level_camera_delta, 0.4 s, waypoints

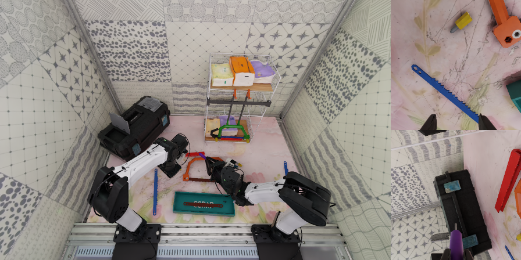R 70 742 414, -48 21 85, -11 95 -29, 13. L -125 773 366, -15 98 11, 75 18 -64, 42. Camera 894, 1 78 63, 100 -1 0

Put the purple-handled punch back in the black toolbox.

R481457511522502529487 L526449500514459486501
